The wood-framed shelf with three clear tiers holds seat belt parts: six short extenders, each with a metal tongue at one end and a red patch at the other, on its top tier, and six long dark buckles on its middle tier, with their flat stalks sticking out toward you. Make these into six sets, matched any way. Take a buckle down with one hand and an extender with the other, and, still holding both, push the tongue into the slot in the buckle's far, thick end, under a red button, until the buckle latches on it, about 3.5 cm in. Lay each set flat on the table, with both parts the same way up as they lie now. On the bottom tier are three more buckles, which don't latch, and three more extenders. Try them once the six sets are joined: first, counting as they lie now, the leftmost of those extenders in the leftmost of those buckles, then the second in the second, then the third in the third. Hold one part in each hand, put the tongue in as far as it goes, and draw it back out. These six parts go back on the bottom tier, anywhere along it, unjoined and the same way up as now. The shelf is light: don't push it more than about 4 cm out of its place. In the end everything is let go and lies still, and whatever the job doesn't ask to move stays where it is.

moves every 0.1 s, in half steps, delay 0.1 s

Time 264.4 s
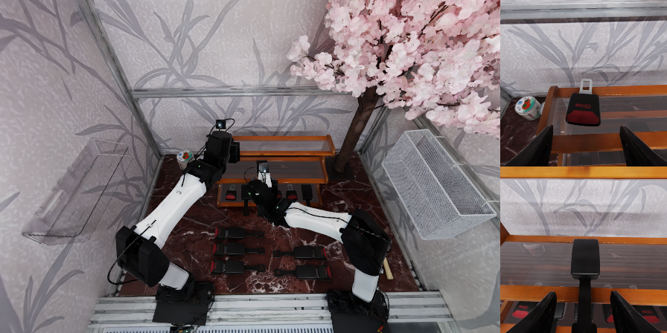C551 R512680381497539592600500503061 L475643395502544590600503496070

R504492501
hold
hold
R500504500
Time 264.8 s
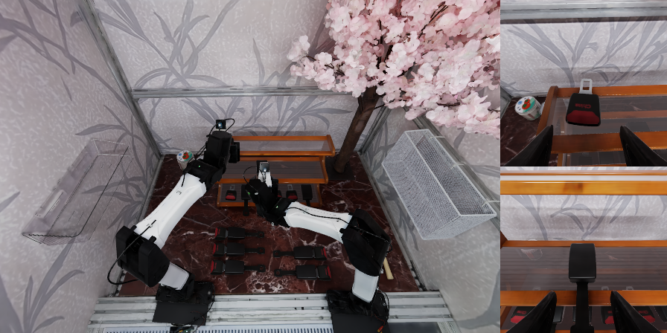C551 R513678381500537593600500500061 L475643395502544590600503496070

R498504499
hold
hold
hold
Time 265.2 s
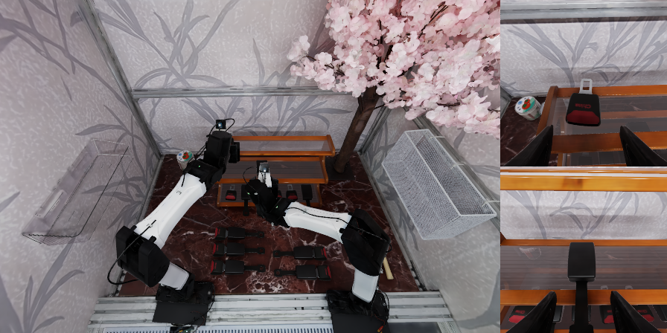C551 R513679381500538593600499500061 L475643395502544590600503496070

hold
R493504520504496505500 L503502520504500498500
R487510538507494507500 L508506540508502496500
R489522556505494506500 L509520556508502496500
R495528565505494504500 L508538570
R502520558503498502500 L503548561498500503500
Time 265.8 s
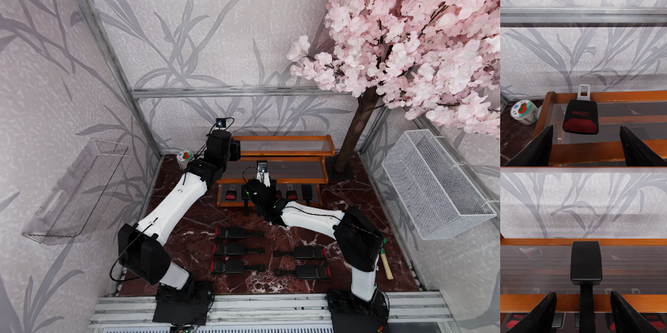C551 R512683385499537593600500501061 L475643399504541591600500496070

R504510542502498501500 L499546549496500505500
R497498525 L501528530
R497496515 L501510523
R496496509 L503506517
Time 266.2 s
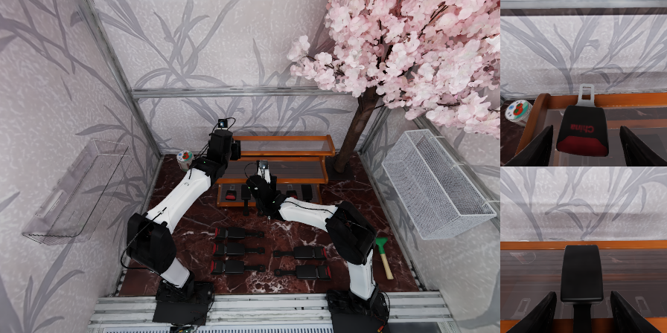C551 R513686391500537593600500500061 L475649404503544590600502496070

R497496508 L501508516
R499496509 L501508516
R499496509 L501510516
R500496507 L501510513
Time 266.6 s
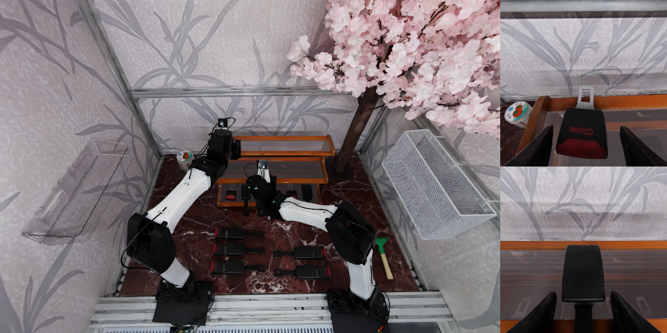C551 R512686391500537593600500500061 L475649405503543590600502496070

R499496504 L500508510
L499502504
hold
hold
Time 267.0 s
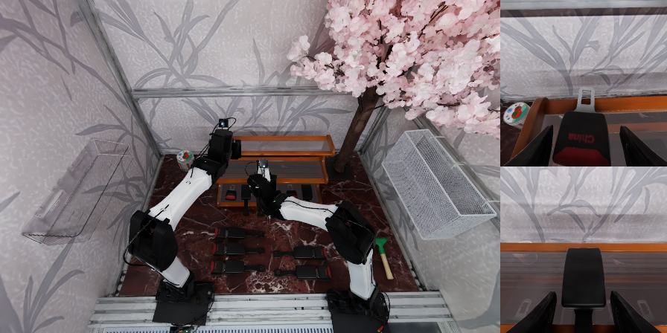C551 R512686392498537593600500502061 L475650406503543590600502496070

hold
hold
R501502498500502500460 L500500500500498500460
R500502500500500500460 L500500500500498500460
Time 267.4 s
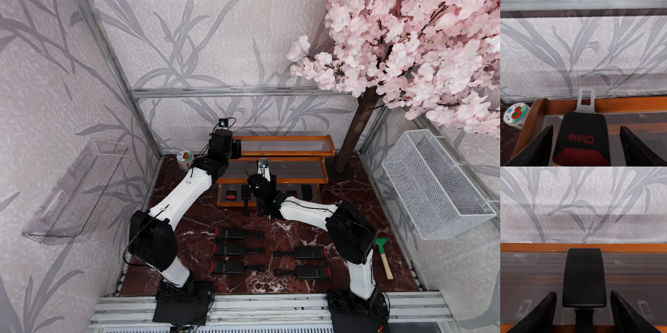C551 R512686392498537593600501502053 L475650406503542591600502496061

R500502500500500500460 L500500500498500499460
R500500500500500500460 L500500500500498500460
R501500498500500500460 L500500500500498500460
L500500500498498499460
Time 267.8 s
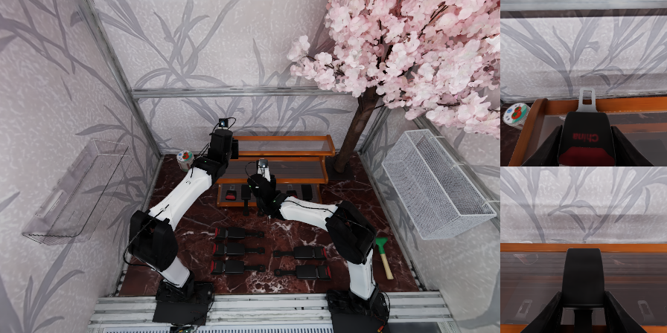C551 R512686392498537593600501502045 L475650406503542591600502496050

R505488494497502498490 L497490490496498502490
R509476487495504494490 L492480480492498504490
R507448460495502494490 L493466445492500504490
R508424434498500496490 L495454415
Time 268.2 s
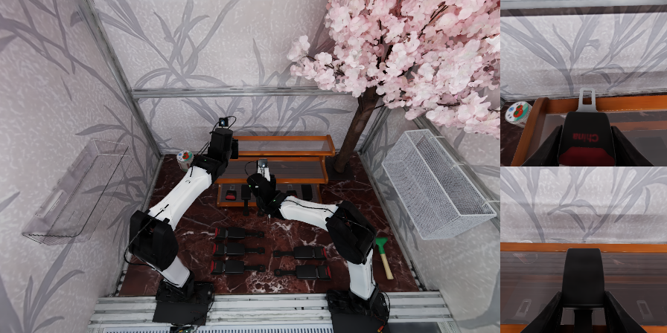C551 R512685392499538593600499502045 L475650406502545589600503496050

R497408402504476505490 L513446386501524498490
R485402381509454514490 L531438369505548494490
R493430369509430514490 L539454370506574492490
R493452369511412513490 L555472379506594495490
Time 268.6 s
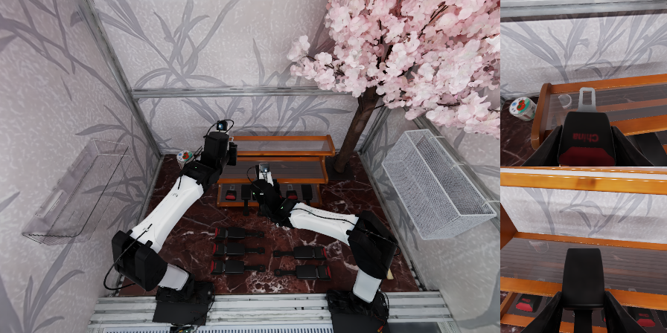C551 R512678377487540591599499515045 L477642390514545588599502484050

R501482362509404509490 L556506385507602497490
R500492357505400506490 L554526384510604500490
R507496354505400506490 L554558374513604499490
R510500349503398507490 L554570367518604496490
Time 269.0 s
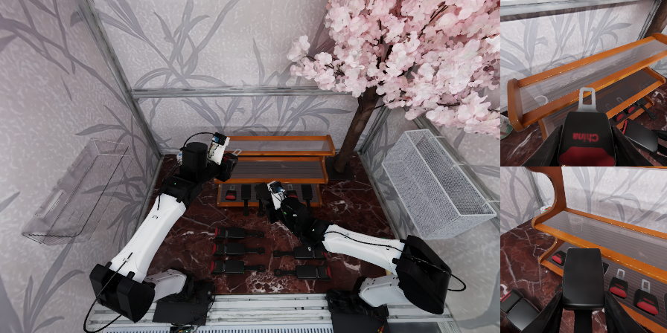C551 R517680356450542575583501555045 L481644374549545575584500445050

R510502342503396507490 L552588360517604493490
R512506333503394507490 L549596360519602491490
R523514342501392508490 L545600360519602491490
R539522351503392510490 L540604359517600490490
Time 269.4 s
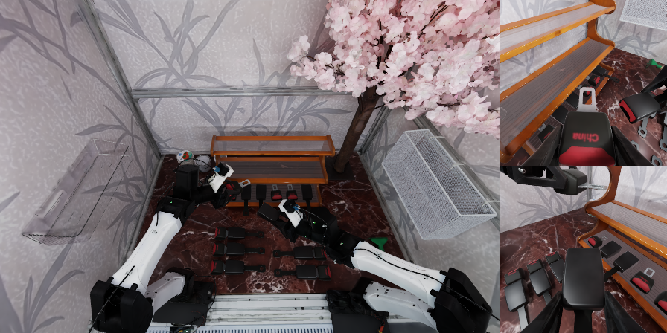C551 R522682337421540546551502586045 L485664356577546546552498415050

R561532396503404512490 L537602367518594488490
R571536426507412515490 L534608371513590489490
R551538463506434512490 L544592401509568491490
R523534485507450507490 L554568428507550493490
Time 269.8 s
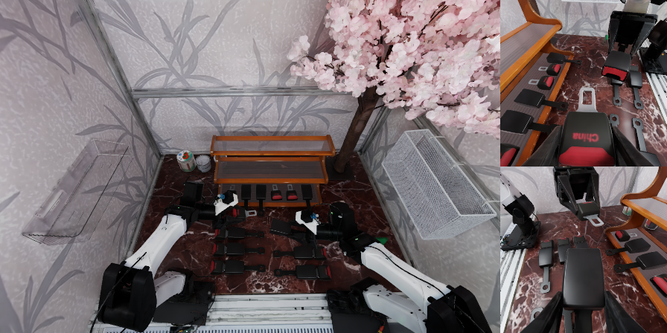C551 R534690331410540517520503598045 L489684340588545512514500401050

R487506488508466506490 L555532444504534491490
R469486495508482506490 L547508460500520490490
R474478488504490508490 L527498473499510492490
R481480492503494507490 L515498479495506494490
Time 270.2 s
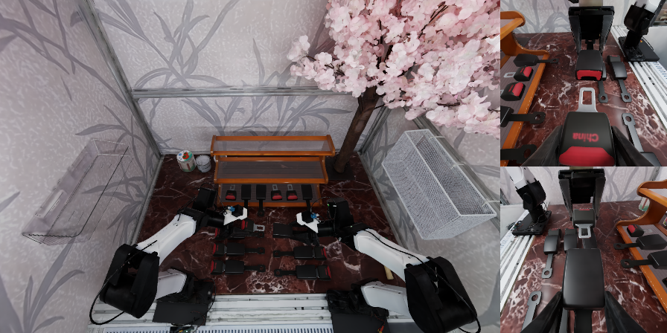C551 R534695331409540505506502600045 L497691332589545498497502400050

R494486495 L505500484495504494490
R496490492 L503500482494504495490
R496490492 L502502480494504495490
R495492489 L501502478492504497490
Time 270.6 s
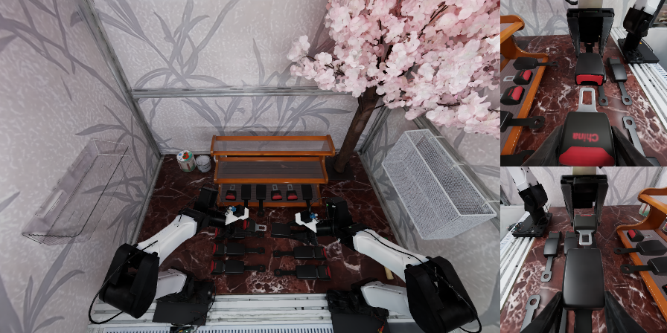C551 R532694331408539505506500600045 L498690333590544498496503400050

R497492490 L501502481495504496490
R497492490 L502496484498504496490
R497492493 L502494487498504496490
R497494493 L501492491
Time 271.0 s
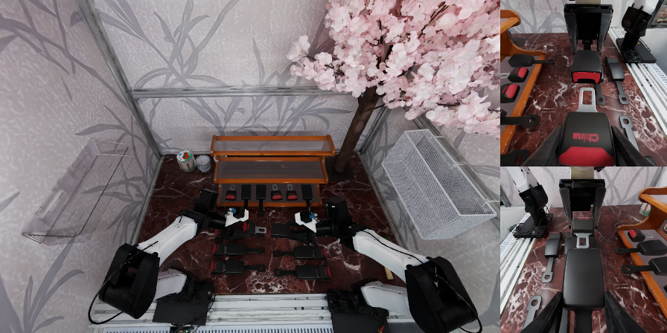C551 R532693331408539505506501600045 L498691331590544497496501400050

R499496494 L501494496
R499498494 L500496497
R501498496
hold
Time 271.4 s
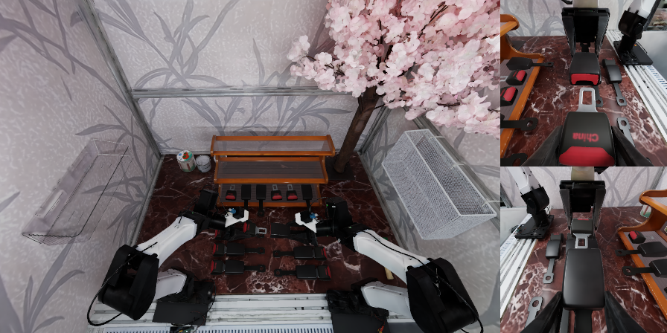C551 R532693331408538504505501600045 L498690330590542495495500400050

hold
hold
hold
hold
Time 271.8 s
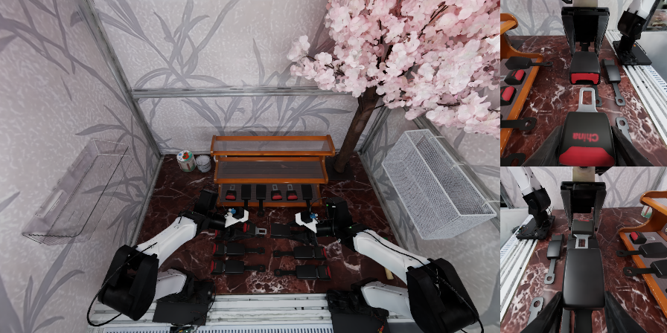C551 R532692330407538504505501600045 L498691330590542495495499400050

hold
L506500512503496502490
L512504518504492508490
L515502516505492506490
L517500515504494505490
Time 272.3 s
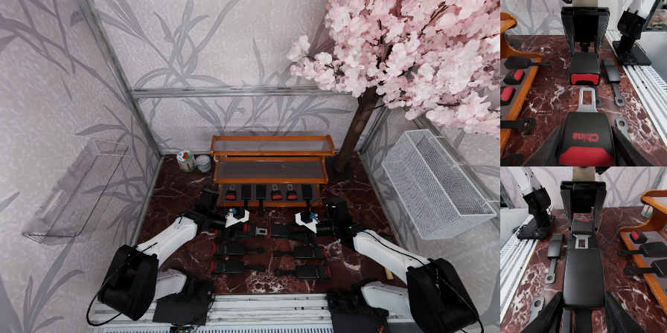C551 R532693330408538504505502600045 L499691329590543495495499400050

L515500516505494504490
L517500515505494504490
L514504515505492506490
L511506515504492508490
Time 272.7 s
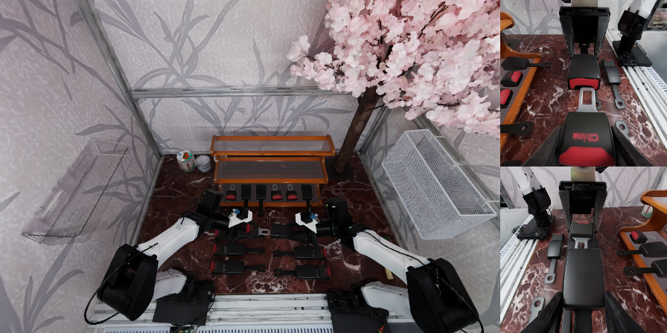C551 R532693330408538504505502600045 L501690329590544494494499400050

L510508517506490509490
L511506515506490509490
L517498517508492503490
L520492520507492500490
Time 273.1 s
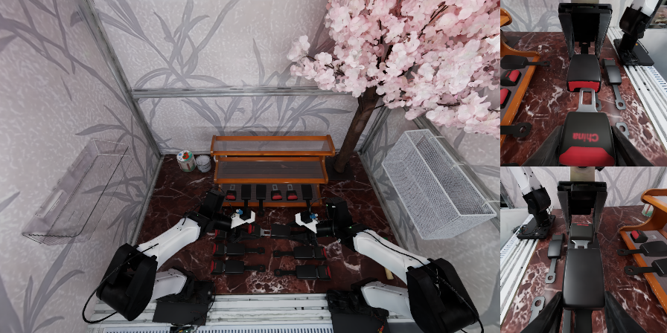C551 R532693330408538503505502600045 L503691329589546495495498400050

R496498502 L525488520511494491490
R493498503 L528486520513496485490
R490500503 L521498512511498485490
R488504503 L515510506505498486490
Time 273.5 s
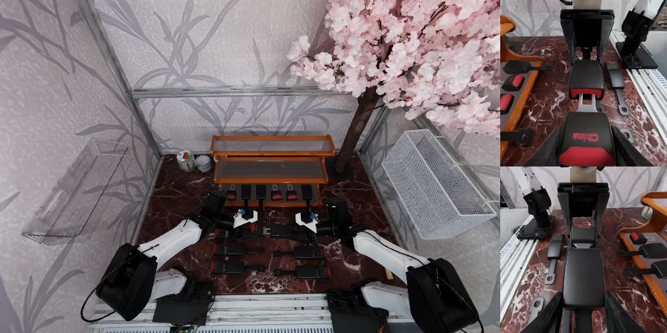C551 R532692330407537503504501600045 L506690329590543497496501400050

R484502501500500500490 L518502503504502488490
R482498502502498501490 L523494499505504489490
R482494502502496504490 L523488499507506490490
R481492499504494505490 L522482496508508489490
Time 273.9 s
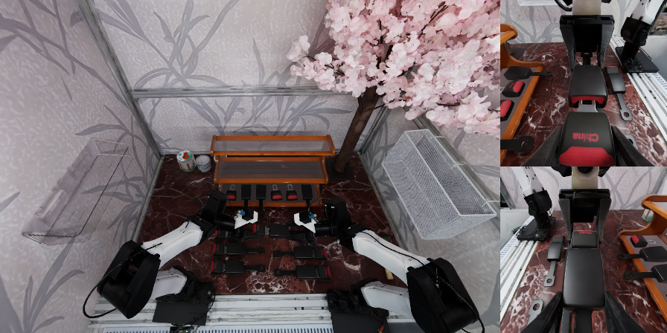C551 R530691330407537503503499600045 L507690329592539497496503400050

R484494498502496504490 L518486498507506490490
R486492499502496504490 L518484498510506490490
R486492499504496505490 L518484498510506490490
R486492499505494504490 L518484498510506490490
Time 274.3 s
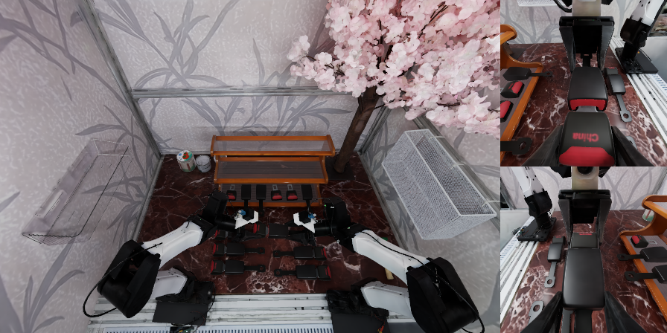C551 R530691330407537503503500600045 L508690329592539497496502400050

R489500502502498501490 L510496503506502495490
R495508504498502499490 L505506506504498501490
R504512505498504496490 L496514509503496502490
R511518505495506494490 L489520512501492506490
R511516505495506494490 L489520512499492504490
R508516503495504494490 L491520509499494504490
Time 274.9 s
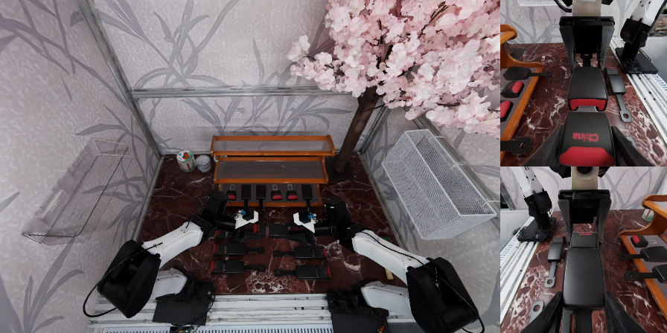C551 R530692330407537503503501600045 L508690329592539497496502400050

R506516502496504495490 L491518509501494506490
R505514504496504495490 L491518509501494506490
R505514504496504495490 L491518509499494504490
R505514504496504495490 L491518509499494504490
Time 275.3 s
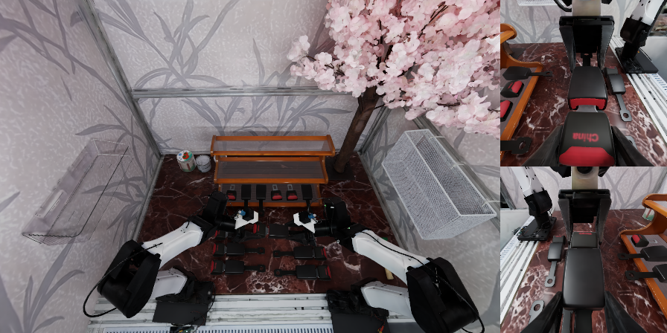C551 R530692330407537503503501600045 L507690329592539497496502400050

R505514504495504496490 L493518510499494504490
R505514504495504496490 L493516507499494504490
R505514504495504496490 L493516507498494506490
R506510502495504496490 L493512507499494504490
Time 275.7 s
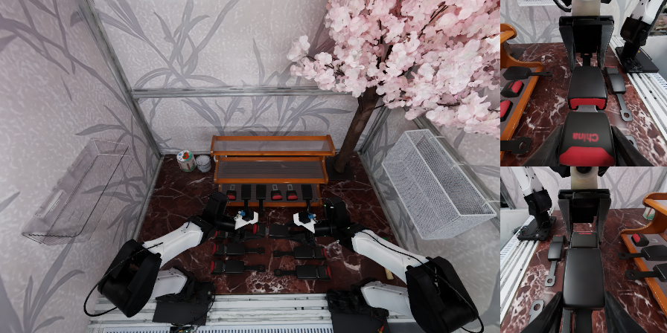C551 R530692330407537503503501600045 L507691329592538497496502400050

R506510502496504495490 L494512508499494504490
R506510502496504495490 L494512508498494506490
R506510502495504496490 L494512508498494506490
R506510502495504496490 L494512508498494506490
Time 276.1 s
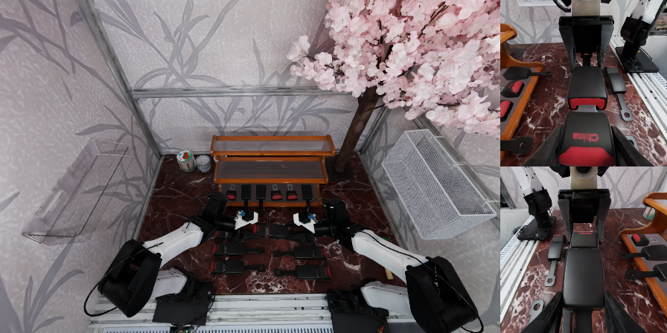C551 R530692330407537503503501600045 L507691329592538497496503400050

R506510502495504496490 L494512508496494505490
R506510502495504496490 L494510508496494505490
R506510502495504496490 L494510508496494505490
R506508502495504496490 L493510507498494506490
R506508502495504496490 L493510507498494506490
R506510502495504496522 L493512507496494505490
R506508502495504496522 L493510507496494505490
R506508502497504498520 L493510507496494505490
R500504497 L507496497
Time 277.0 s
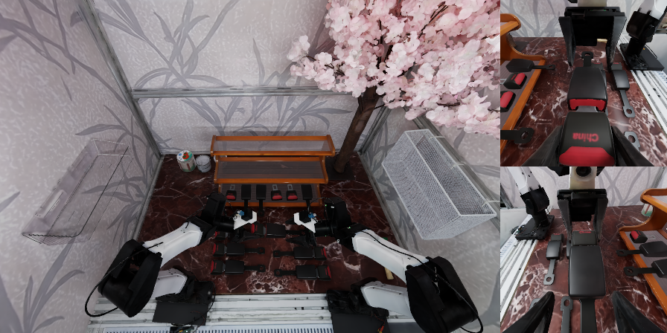C551 R531693331408539504506502600066 L505694331591542501501500400050

R495502496 L514484495506506495490
R495500496 L512482497505506494490
R505486496496502499500 L522488514513502489490
R515474496491504496500 L531494532521496485490
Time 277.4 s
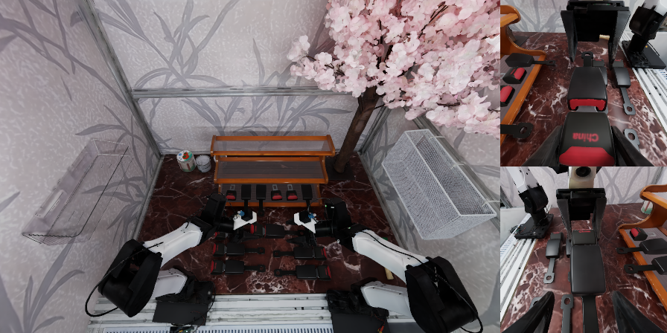C551 R531694330408539504506503600066 L505695331590543501501500400050

R521450525497526498500 L569506555520486480490
R524424559506544499500 L602514574516478477490
R524420586510570503500 L619528571511478478490
R523420608511588505500 L620528570510478480490
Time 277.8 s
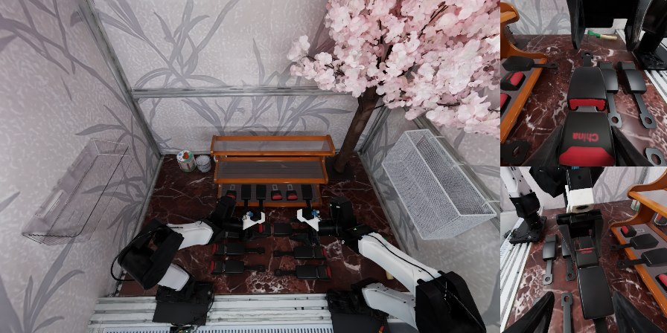C551 R535689333410542515519505598066 L515703334591541503503501400050

R526428610510596507500 L592514554512486479490
R529440603505598506500 L564510534514492481490
R536448597504598505500 L534508515513498485490
R542448595505600506500 L519512501511502488490
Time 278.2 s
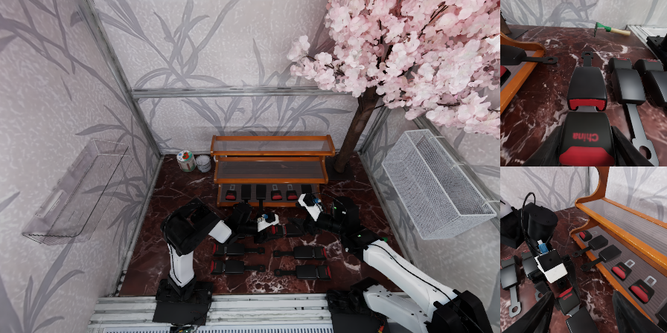C551 R538681345425542551557502582066 L527715338592540506507499400050

R542434595511600505500 L512510497510504490490
R542422595515598506500 L509510494507504490490
R540420591515598506500 L506510492505504494490
R542424585514596505500 L504508491502504497490
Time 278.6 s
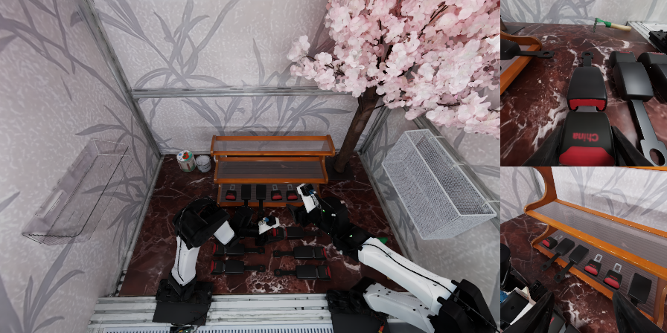C551 R541678356453544577585499552066 L528720337592539505506499400050

R538430577512594504500 L503500492
R536434570512590504500 L504494495504504495490
R517442555511564505500 L504492495504504495490
R498448540510540507500 L504492495504504495490
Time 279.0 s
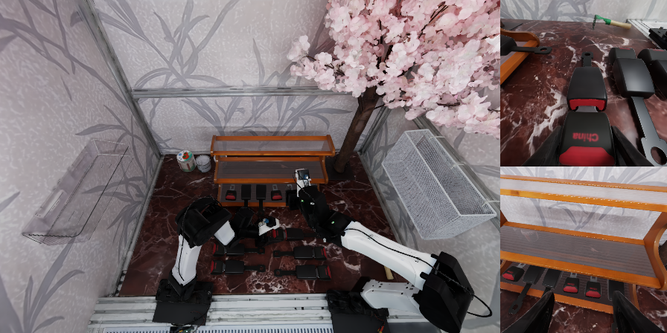C551 R542670367487542590599497515066 L528721337592540505506499400050

R498460523509522509500 L504492495504504495490
R498468513507514507500 L504492495504504495490
R501476506506510505500 L504494495504502495490
R499476504506506505500 L502494497
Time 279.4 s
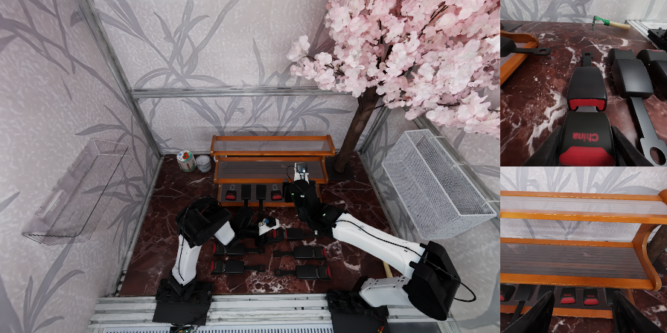C551 R542667370497540591600498504066 L528721337592539504505499400050

R496476505506506505500 L501496498
R496476505506504505500
R496478505506504505500
R498486503
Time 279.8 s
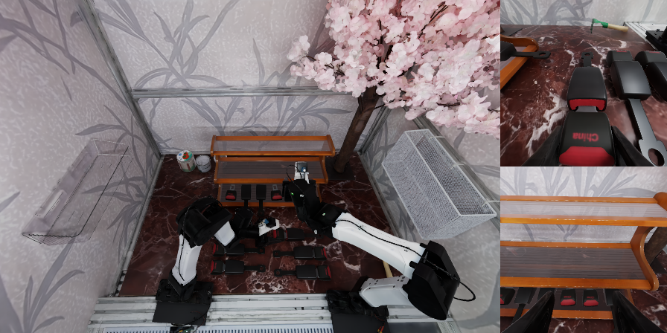C551 R542666370498539592600499502066 L529720336593537504504500400050

R499492502
R499496502
R499496502
R499496502
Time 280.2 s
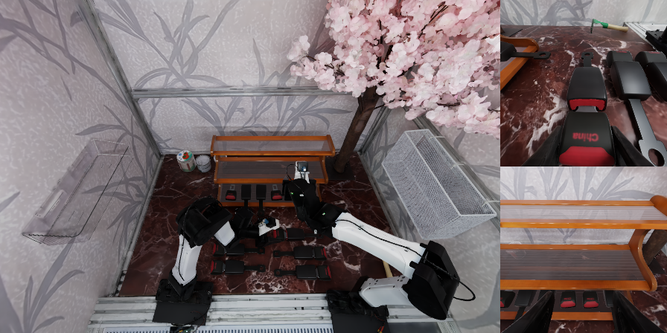C551 R542665370499538592600500501066 L529720336593537504504501400050

hold
hold
hold
hold
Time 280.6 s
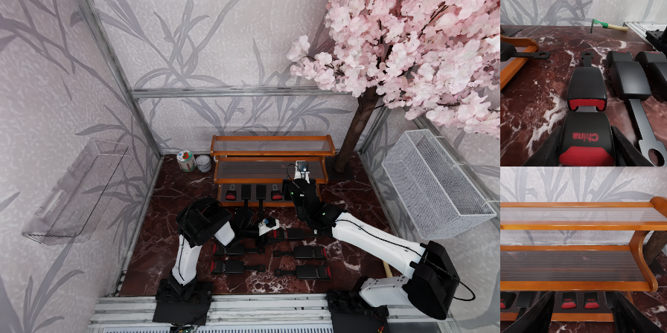C551 R542664371499537593600500501066 L529720336593537504504501400050

hold
hold
L500502500500500500514
L500502500500500500512
L500502500500500500511
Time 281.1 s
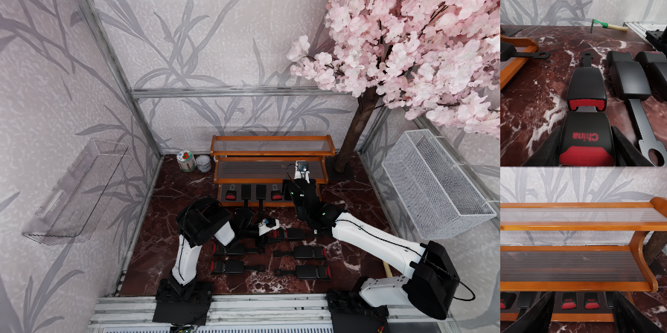C551 R542664371499537593600500501066 L529719336593537504504501400056

L498508499
L497510498
L497510498
L488500496493498507500
L478490496489496512500
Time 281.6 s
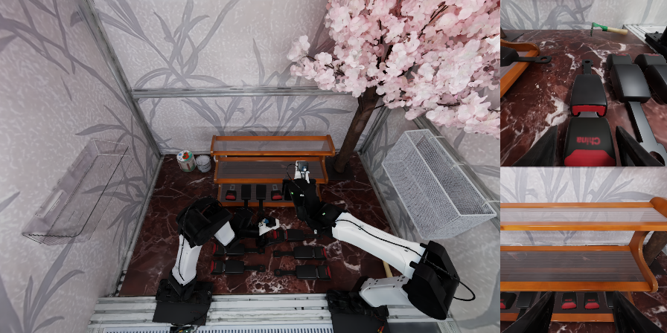C551 R542664371499537593600500501066 L529719337593536504504502400061

L455464524491478509500
L437440553498460503500
R488508503503502502500 L407444591503434500500
R476514505506504505500 L388458617505416496500
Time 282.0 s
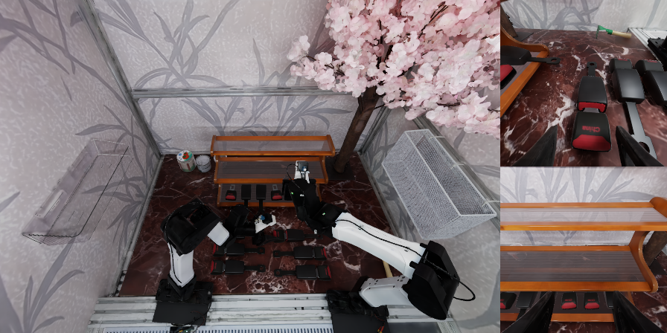C551 R542664371499537593600501501066 L523712339592537512513500401061

R444542506507506507500 L370478615501408498500
R422568505509508509500 L360478611501406498500
R403594504506508509500 L350472599504406498500
R397604502506508509500 L344470590506406499500
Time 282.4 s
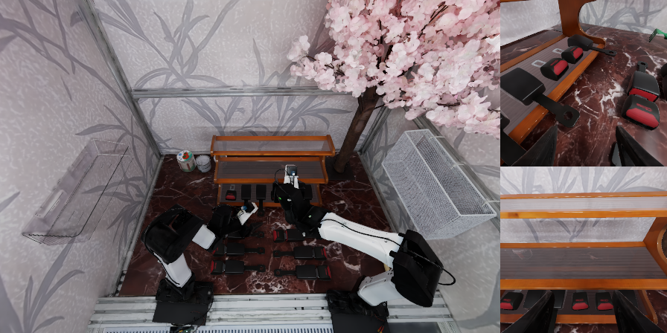C551 R531673371498536593600502502066 L504710354578539548553500415061

R397602502504508508500 L337474582504406501500
R393594504506508509500 L332476579504406501500
R395590505507508507500 L328478573502406501500
R399596503505508506500 L329484566500406503500
